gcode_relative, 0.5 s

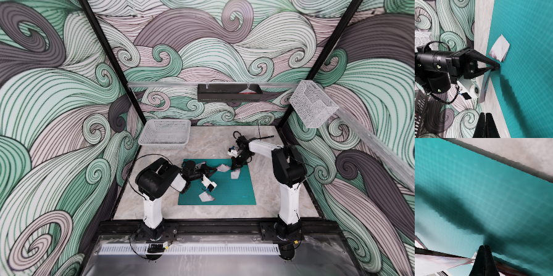R 338 -108 18, -19 41 -89, 29 -84 -45, 0. L 304 10 72, 36 -90 -25, -10 23 -97, 1. Camera -58 59 800, 65 0 -76, 0 -100 0

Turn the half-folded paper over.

T1 G91 G1 X4.2 Y-8.4 Z-0.1 A0.0 B0.2 C-0.3 S0.0
T2 G91 G1 X0.2 Y5.5 Z-19.2 A-0.1 B-0.1 C0.0 S0.0
